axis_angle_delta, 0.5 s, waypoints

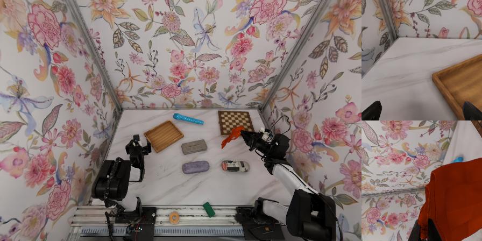R 351 -256 213, 80 58 -14, -14 -4 -99, 9. L 373 338 92, 94 22 -25, 21 -98 -8, 94. Camera -131 71 883, 65 1 -76, 0 -100 -1

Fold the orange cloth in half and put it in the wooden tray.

right position: 0.6 7.1 1.8; rotation: -0.10 -0.72 -0.68 4.6; gripper: 0.0
left position: 0.0 0.0 0.0
